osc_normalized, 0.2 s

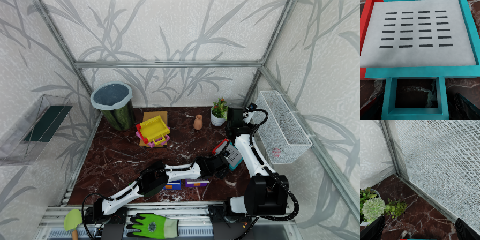R 388 -419 272, 59 -69 -42, -75 -66 1, 91. L 257 -299 14, 48 -52 -71, -75 -67 -1, 90. Camera -116 -58 893, 64 -1 -77, -1 -100 0

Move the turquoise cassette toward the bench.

[0.000, 0.000, 0.000, 0.000, 0.000, 0.000, -1.00, -0.001, 0.002, 0.000, 0.006, 0.003, 0.002, -0.11]
